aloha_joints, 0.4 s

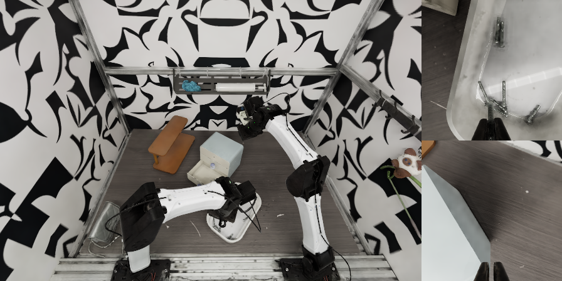R joints 23 130 141 -71 0 0, 500 -101 212, 44 17 -88, 37 -93 1, 3. L joints -65 103 78 -62 -11 -44, 175 18 91, 19 5 -98, -33 -94 -11, 4. Camera -120 75 820, 69 -2 -72, -1 -100 2
[-1.129, 1.791, 1.362, -1.088, -0.196, -0.761, 0.04, 0.404, 2.273, 2.454, -1.246, 0.003, 0.004, 0.04]

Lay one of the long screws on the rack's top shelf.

[-1.126, 1.782, 1.372, -1.101, -0.190, -0.759, 0.00, 0.404, 2.273, 2.454, -1.246, 0.003, 0.004, 0.03]
